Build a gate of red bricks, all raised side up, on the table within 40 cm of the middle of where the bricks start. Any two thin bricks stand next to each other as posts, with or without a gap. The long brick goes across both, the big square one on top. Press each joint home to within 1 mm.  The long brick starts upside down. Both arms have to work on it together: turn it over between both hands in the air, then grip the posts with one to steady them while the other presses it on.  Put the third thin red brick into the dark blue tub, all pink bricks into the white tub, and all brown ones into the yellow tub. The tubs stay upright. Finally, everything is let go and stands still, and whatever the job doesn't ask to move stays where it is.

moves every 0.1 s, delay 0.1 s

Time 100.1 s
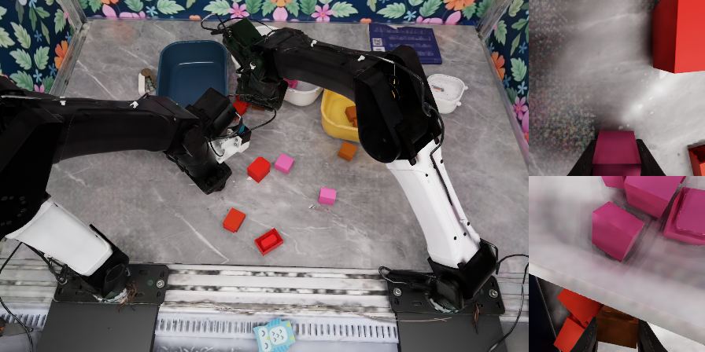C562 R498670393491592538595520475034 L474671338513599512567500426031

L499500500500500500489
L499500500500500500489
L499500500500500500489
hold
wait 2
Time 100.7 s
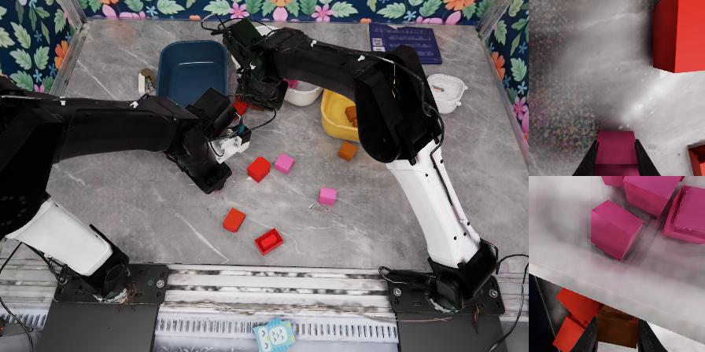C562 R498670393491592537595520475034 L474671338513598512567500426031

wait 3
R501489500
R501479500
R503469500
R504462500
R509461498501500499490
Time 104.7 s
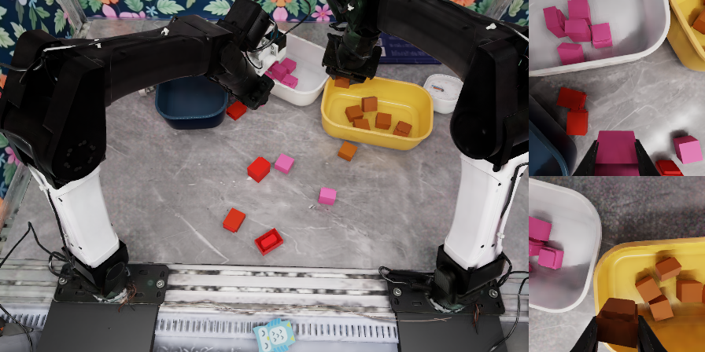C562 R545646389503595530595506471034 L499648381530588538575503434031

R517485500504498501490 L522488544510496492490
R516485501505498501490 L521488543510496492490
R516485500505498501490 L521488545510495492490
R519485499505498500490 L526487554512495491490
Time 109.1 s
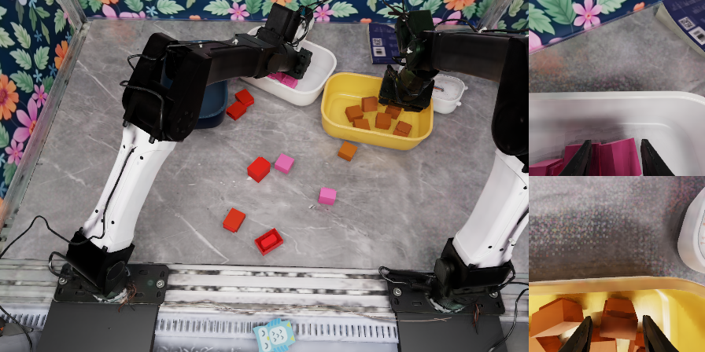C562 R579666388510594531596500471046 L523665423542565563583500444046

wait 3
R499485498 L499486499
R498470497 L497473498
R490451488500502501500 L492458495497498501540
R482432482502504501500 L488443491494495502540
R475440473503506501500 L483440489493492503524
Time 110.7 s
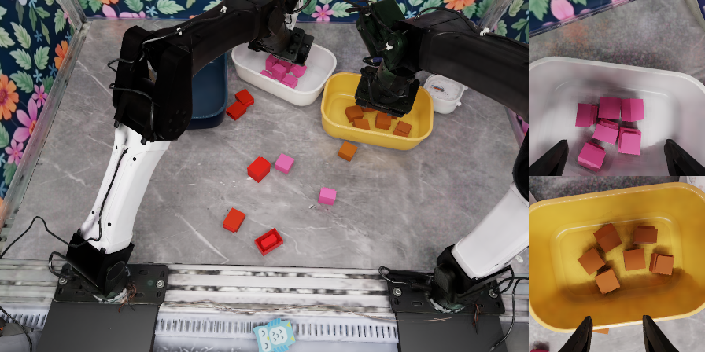C562 R559648369512595530593500464046 L513651415523582552591501459089

R483498468500511500500 L470481483493490505500
R479499463500512500500 L468481480492489506500
R483498469500510500500 L473480483494491504500
R488508475500511500500 L471480482494490505500
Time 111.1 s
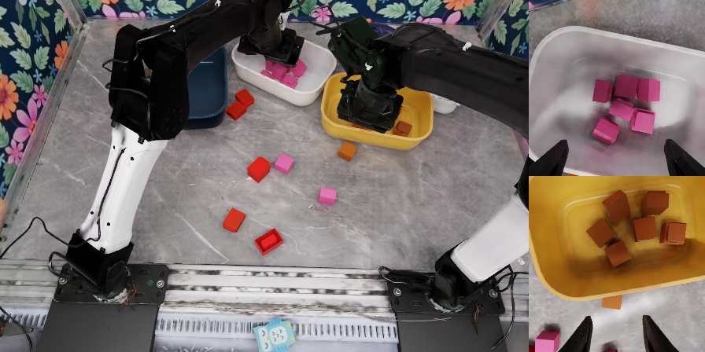C562 R549648359513595529591500459046 L505651411513588545594503467089

R491519478501512500500 L467481480493488506500
R490525478501511499500 L465482479492488507500
R491524489502508500500 L460483475491486509500
R497523502502507501500 L455483471489485511500
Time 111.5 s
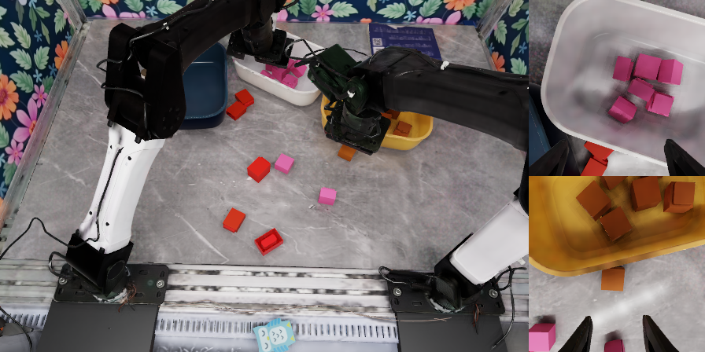C562 R546654352516595527589498454046 L498650407504592539597507475089

R502518508502506500500 L462483474491487509500
R503512506502504500500 L460483473491487510500
R503504504502504500500 L459486471490487511500
R503501503501503499500 L462486474491489511500
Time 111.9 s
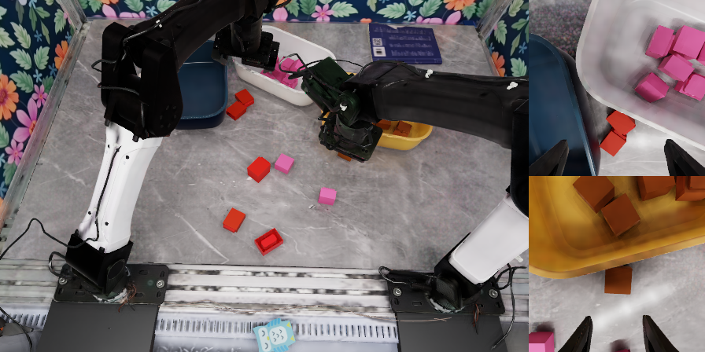C562 R545659353515595528588500452046 L488650401491595529598514485089

R504500502501503499500 L464489477493490510500
R505500501500503498500 L468493480494491510500
R504501501500503499500 L471497481494492509500
R503501500 L473498482494492508500
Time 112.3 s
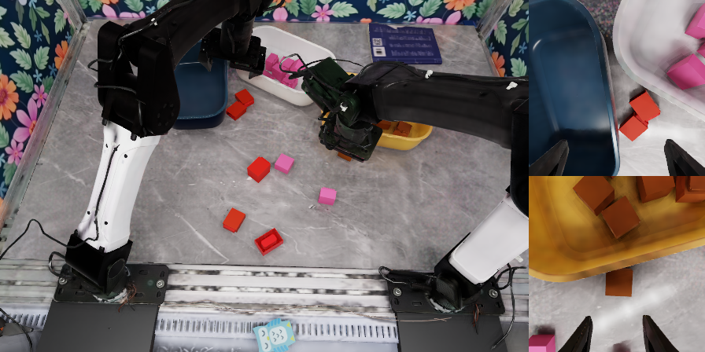C562 R545659353516594529587501450046 L481649397481596522597522492089

R502501500 L478498484495494507500
L481499487497496506500
L484501489497497505500
L486502491498498503500
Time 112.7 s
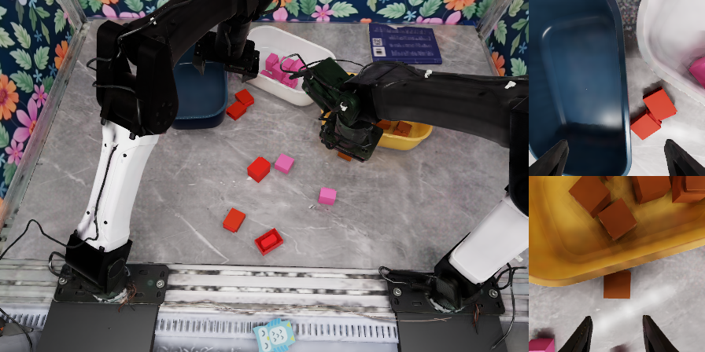C562 R546660354517594529586500449046 L477651395475595518597526496089

L487499495
L487499495
L489496497
L491492497
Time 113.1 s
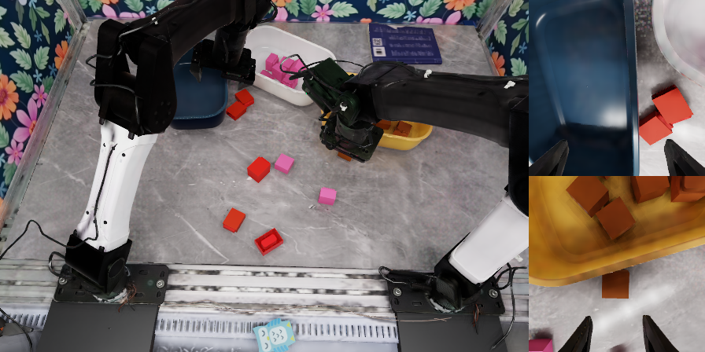C562 R546660353517594528586500449046 L475655394474595515596527496089

L493489497
L493488495
L493488494
L492488494
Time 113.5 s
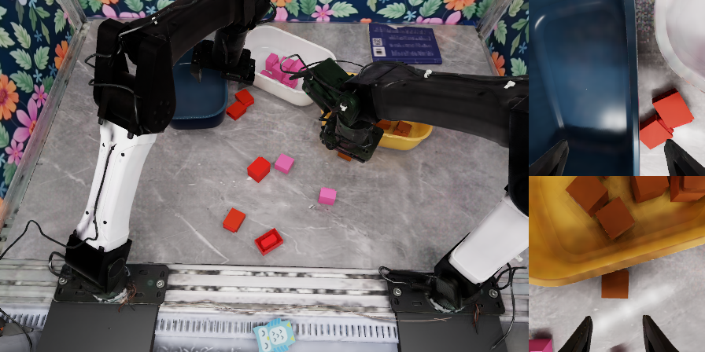C562 R546660353517594528586499449046 L475656395474595516596527497089

L492488494
L493490495
L495494497
L496499497
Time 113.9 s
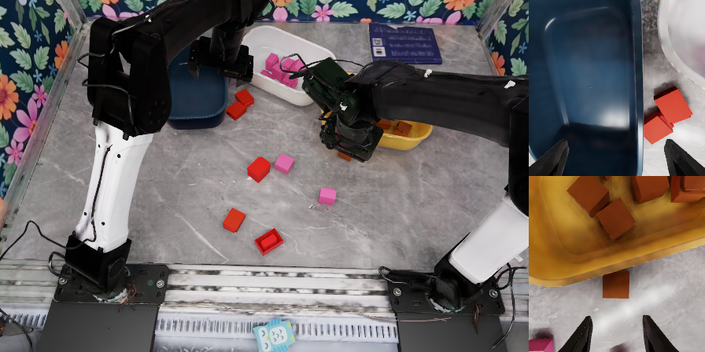C562 R546660354517594528586500449046 L474653394475595518596526498089

L498503497
L499503498
L499503498
L500502499
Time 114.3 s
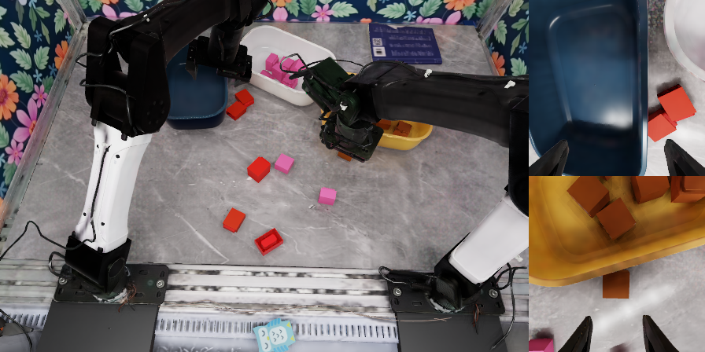C562 R546660354517594528586500449046 L473652394474595517596527498089

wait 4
R500504501504500498505 L496512502
R501509503507500496505 L492523504
R502515505511500493500 L489531507
R503520505513501492500 L490529512
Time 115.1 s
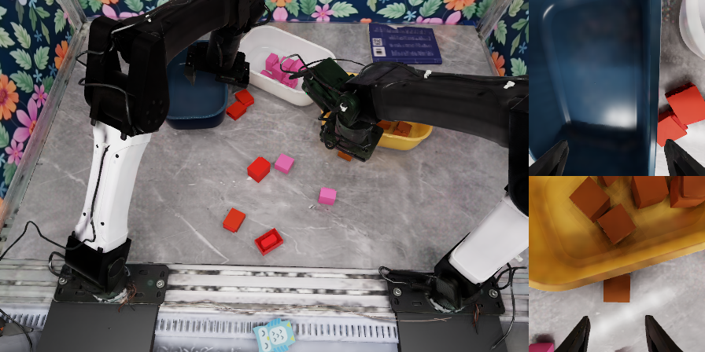C562 R547661355520593532586499449051 L469659392471595513596529497089

R503522507512501494500 L494524514504501499500
R503519510510501496500 L497522514504501498500
R503517512508501498500 L501518509504501499500
R503516512506501499500 L503516505503501499500
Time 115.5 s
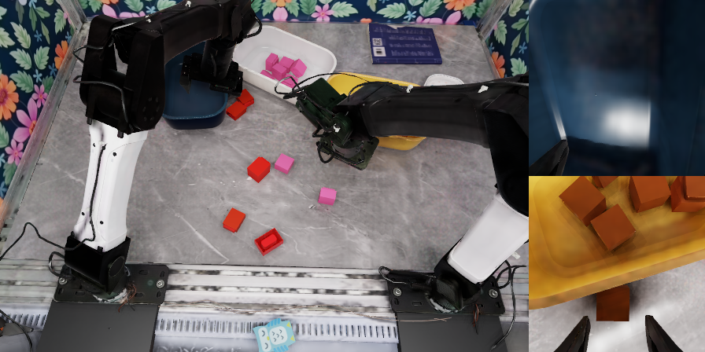C562 R548667356525589538586498449051 L467665394472595514596529498089

R504516510504500500500 L506511499502502499500
R505516508 L509505496502503499500
R505511505 L514501494503505499500
R502508502 L519495494504508498500
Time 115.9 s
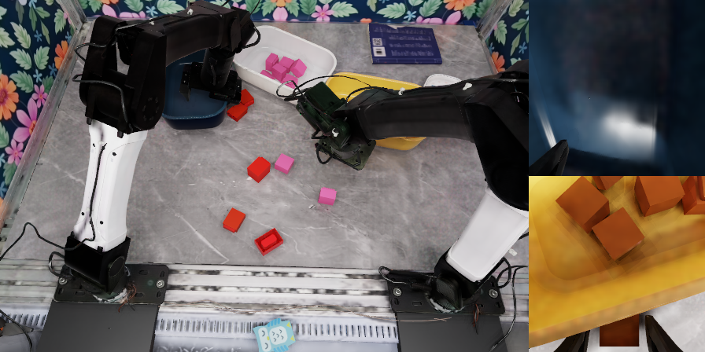C562 R548671359525588541585500448051 L466669392471595513596530498089

R502505500 L525494492503511498500
R503505499 L527494492503512498500
R503505498 L527494492503512498500
R504505497 L526494491503512498500
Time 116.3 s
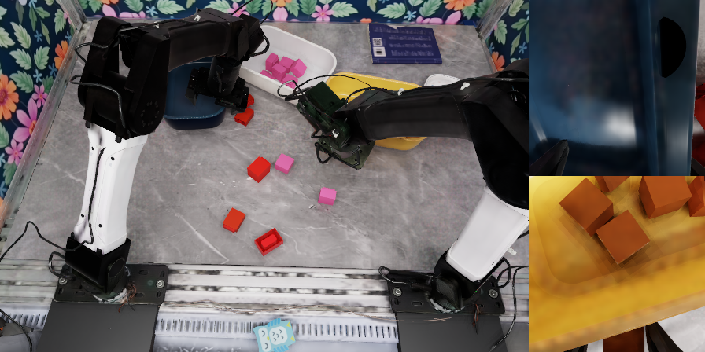C562 R548671360524588542585501448051 L471669388472595516595530489089

R503504498500499498468 L525494492503512497500
R502502499500499499468 L524494493503511497500
R500500500500500499483 L518494498503508497500
R500500500500500499489 L513495501503505497500
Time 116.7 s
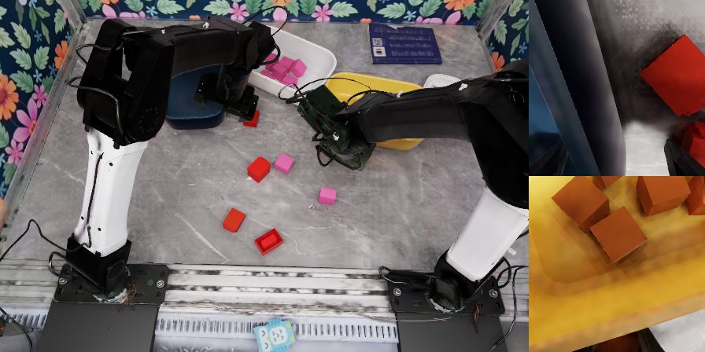C562 R549672359525587542586500449031 L476669384474595519593530479089

R500500500500500500489 L507483504503503497500
R500500499500500500489 L503472505502502497500
L508458503502503497500
L513448500502504496500
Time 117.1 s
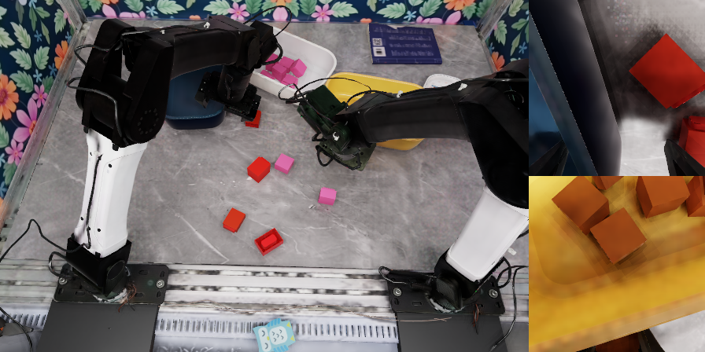C562 R549672359525587542586500449031 L477667384475595520593530477089

L514453497502504496500
L516468489499509494462
L522482483496516492462
L529493479494521489480
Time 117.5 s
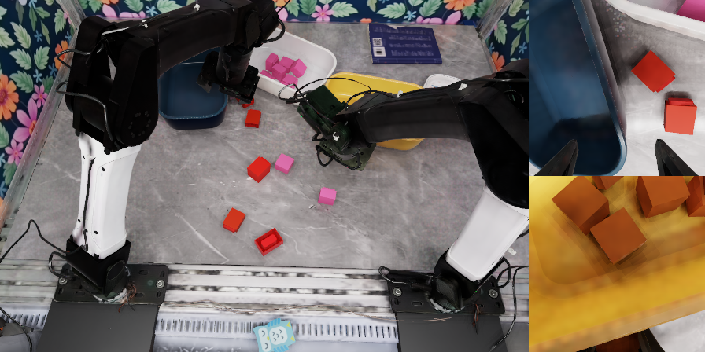C562 R549672359525587542586500449031 L479654384479595523592527472053

L532498478494524488500
L527498484496518489500
L529498489497518488500
L529497491498517488500
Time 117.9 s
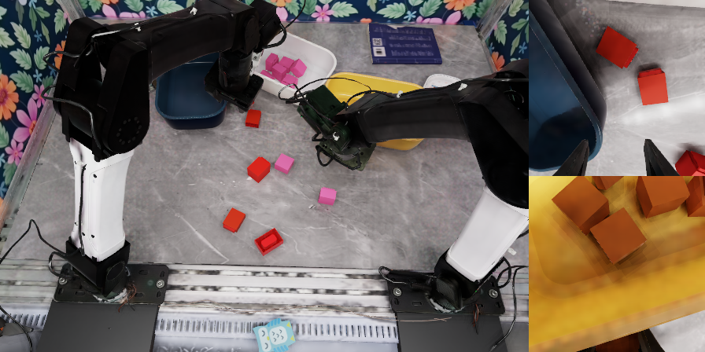C562 R549672359526587542586500449031 L483655378488598518588519456052

L528498490498517488500
L526500492499517489500
L523501495499515489500
L521502498500514489500
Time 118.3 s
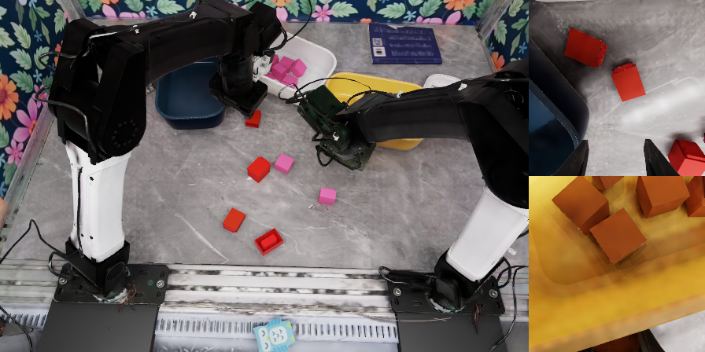C562 R549672359526587542586500449031 L487656374498599515581510443052

L519501500500513490500
L517501501500512490500
L516501503501511490500
L514502503501509491500
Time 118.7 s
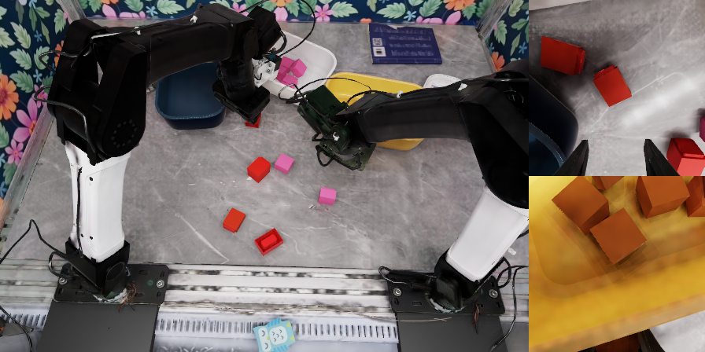C562 R549672359526587542586500449031 L490659373503599513576506435052

L511500503501506493500
L510496504501504494500
L510496504501503494500
L510496503501503495500
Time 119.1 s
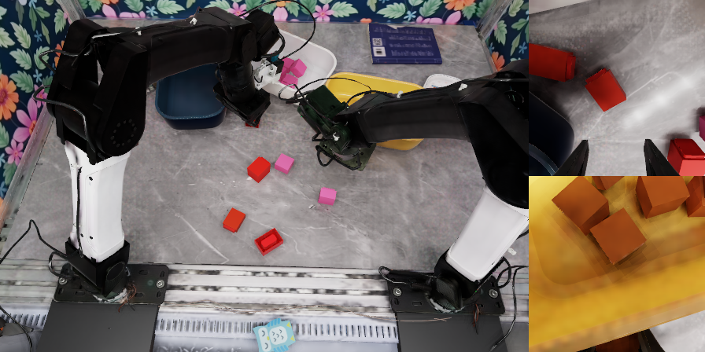C562 R549672359526587542586500449031 L491660373506599512573503432052

L510496504501502495500
L508496503502501496500
L506496503502501497500
L504496503
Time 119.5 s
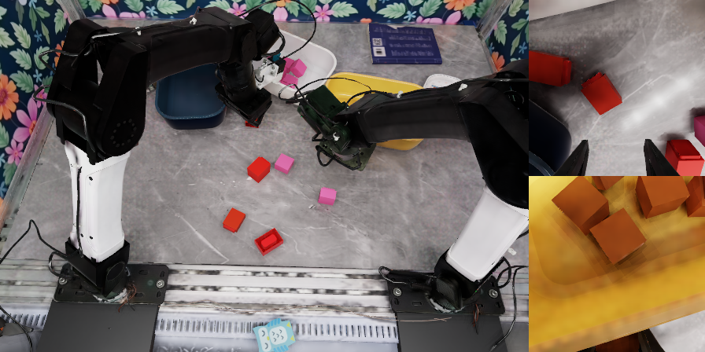C562 R549672359526587542586500449031 L492660374510599512572501431052

L503497501
L501497501
L501497500
L501497500
L500498500
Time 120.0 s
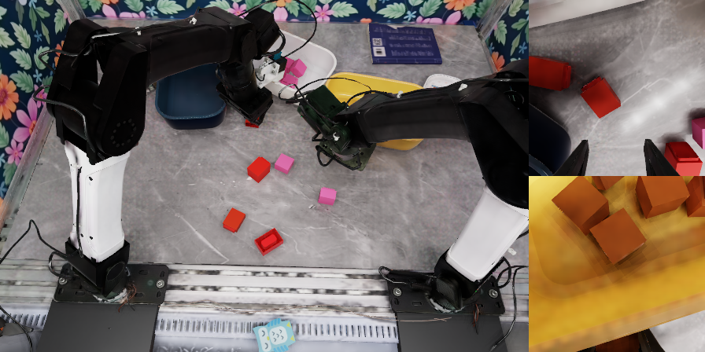C562 R549672359526587542586500449031 L493659374511599512572501430052

hold
hold
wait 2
R500488500 L500501501501495499500
R500475500 L500501502502491498500
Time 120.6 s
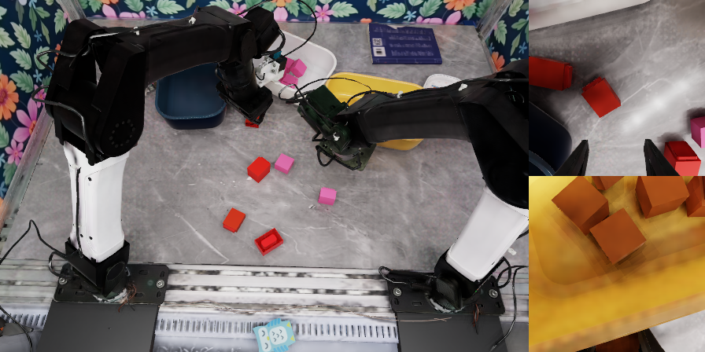C562 R549672359526587542586499449031 L493659374511599513572501430052

R499461501 L499502502502488498500
R494448506502499503490 L498504501502486499500
R492444508503499503490 L498506501502486499500
R495446508502498502490 L497506501502485499500
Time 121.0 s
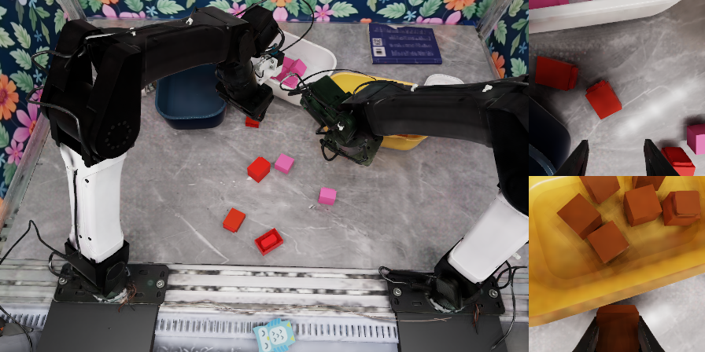C562 R550663358527587541586497449031 L493658375513598516578501437052

R498449507 L497506501503484499500
R499450507500497501490 L499505501504484499500
R502459521501497501490 L499505501504483499500
R504468533501497501490 L500505502504482499500
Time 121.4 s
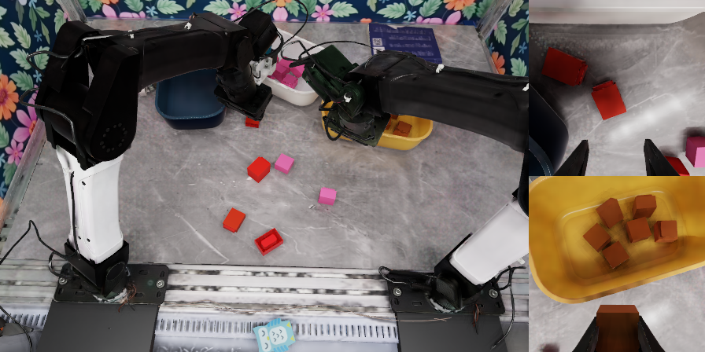C562 R550649360526587541587498450031 L493659375512597521585501448052

R505476540501497501490 L499506503504481499500
R503486545501496501490 L498506503504481498500
R501494547501494501490 L498506502504481498500
R500496549501494501490 L498505502505481499500
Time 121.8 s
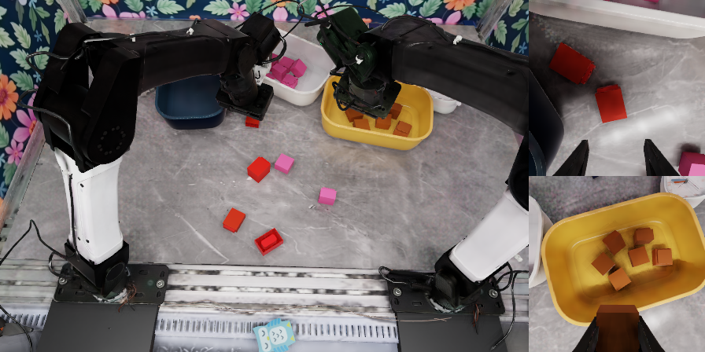C562 R554643370526587541586498450031 L493660376510596526592501461052

R498497553503494502490 L499509504505483499500
R496498557504494503490 L498513506504485499500
R496500555505494503490 L497516507503486499500
R495513545505494503490 L497521508502489500500
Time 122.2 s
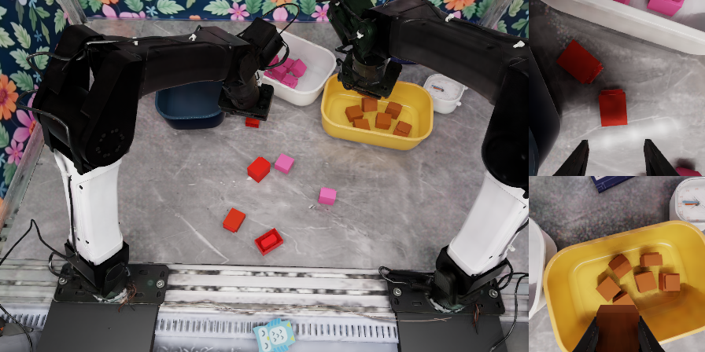C562 R557645384526588539588496452031 L494661377509594532597499476052

R493524534505495503490 L498527508501492501500
R492530527505495503490 L497532507500495503500
R492532522505496503490 L496536505498496504500
R493528520505497503490 L494534503497497504500
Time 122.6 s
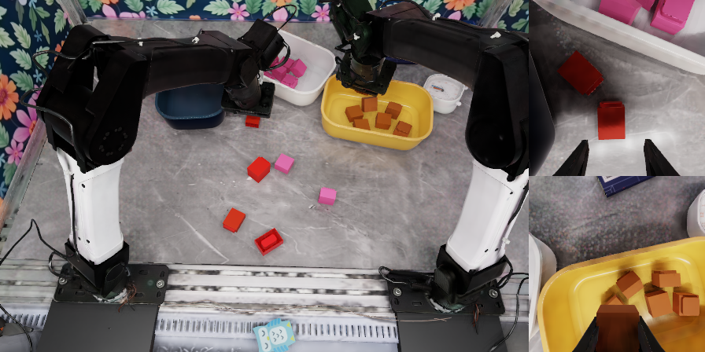C562 R557653389524589540589495455031 L495663380510593535598498479052

R493520519506498503490 L494530502498497504500
R492515519506499503490 L495527501498497503500
R493511518506499503490 L495526500498498503500
R493510516506499503490 L494525498497498504500
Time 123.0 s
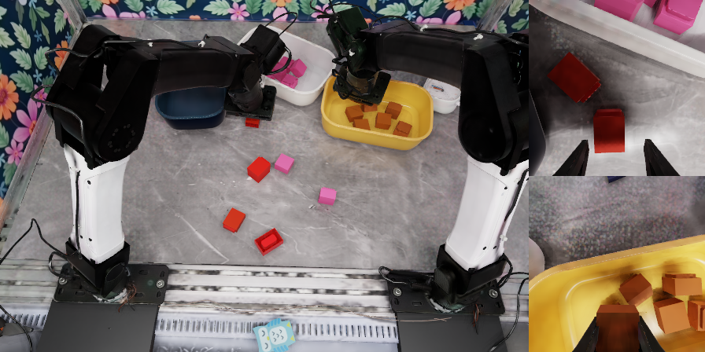C562 R557661390524589540590496457031 L496666381510593536598498479052

R494509515505499503490 L493524497497498504500
R494509514505499503490 L493522497497498504500
R494509515504499503490 L493522497497498504500
R495510514504499502490 L493522496496497504500
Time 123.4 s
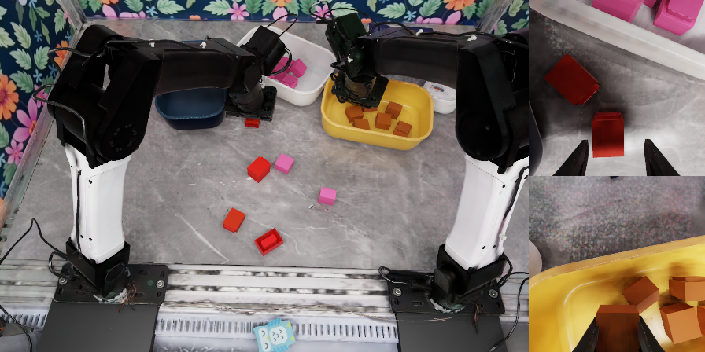C562 R557663390523588541590497457031 L496667382510593536598498479052

R495509513504499502490 L493519496497498504500
R496509511503499502490 L495511498498498503500
R497508509 L497503500
R498508507501499501517
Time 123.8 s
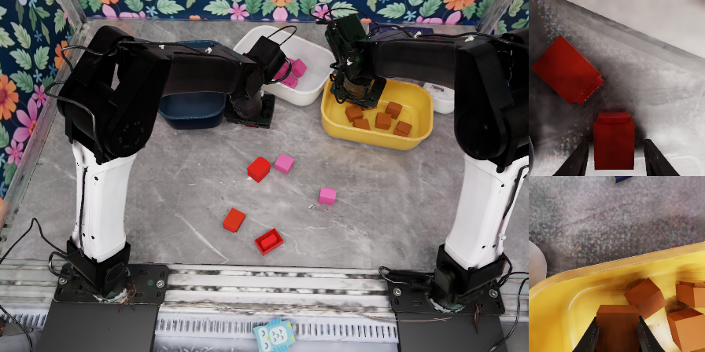C562 R556664392522587544590499457031 L494672380506594533598501481052

R498508507500499501517
R498508507501500501512
R497503508
R497497508503500502500
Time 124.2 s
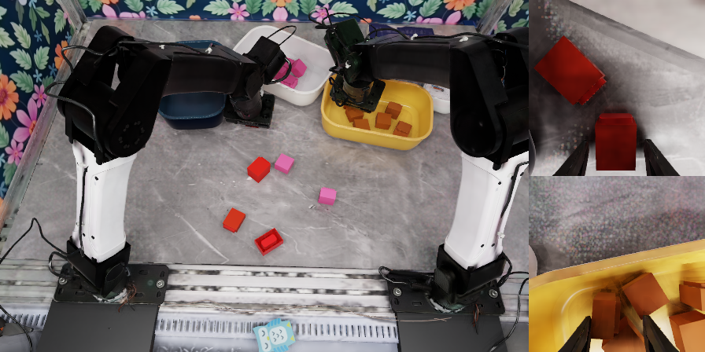C562 R556667392522588542590498457047 L494672380505594533598501481052

R497495507503500502500
R498495505 L501499501500500499467
R499496504 L501499501500500499467
R499496503 L501499501500500499483
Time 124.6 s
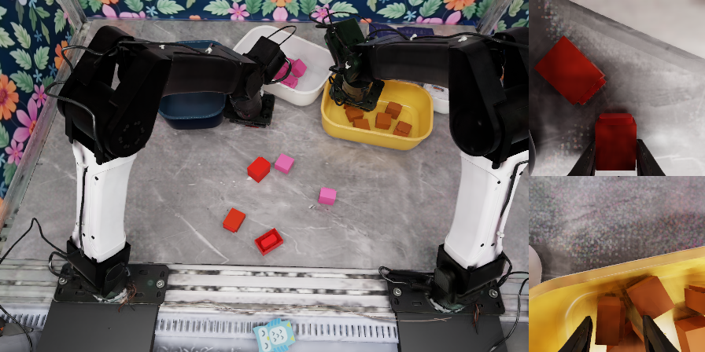C562 R556667393521588543590499457047 L494672380505594533598501481034

R499496502 L501499501500500499489
R499496502 L501499500500500499489
R499497502 L501499500500500499489
R500498501
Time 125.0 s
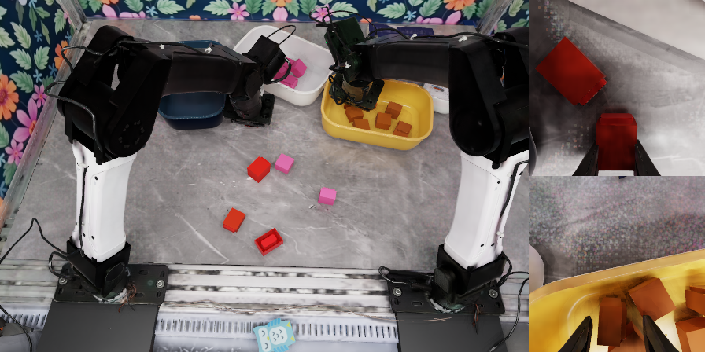C562 R556667394521587544590500457047 L494672381505594533598501482031

hold
hold
hold
hold
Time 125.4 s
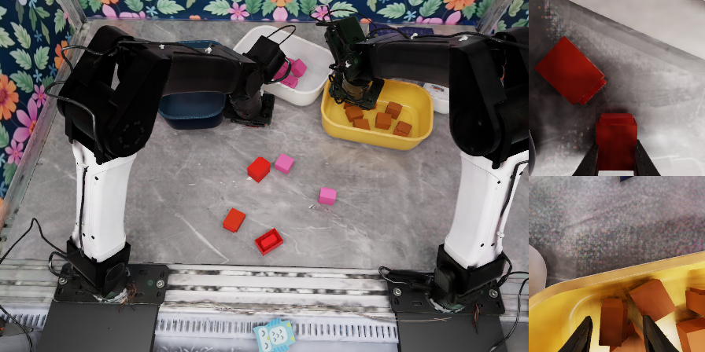C562 R556666394521587544590500457047 L494672380506594533598501482031

hold
R500486498 L500486500
R499472496 L500473500
R496453486498498500505 L500451500
R494438475496497501505 L499433498501501500490
